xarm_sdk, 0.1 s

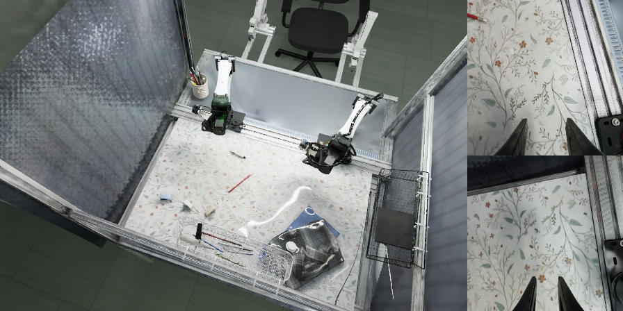R 143 -364 145, 9 -53 -84, -98 9 -17, 24. L 136 168 125, -10 -56 -82, -98 17 0, 38. Camera 866 33 1448, -43 -14 -89, -32 95 0
right.set_servo_cartesian([143.4, -363.7, 144.5, -168.9, -30.8, -101.0])
right.set_gripper_position(219)
left.set_servo_cartesian([136.4, 168.2, 125.0, 179.8, -34.8, -99.9])
left.set_gripper_position(347)

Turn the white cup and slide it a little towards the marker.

right.set_servo_cartesian([134.1, -365.9, 148.1, -167.6, -27.0, -106.1])
right.set_gripper_position(217)
left.set_servo_cartesian([136.3, 168.2, 125.1, 179.8, -34.8, -99.9])
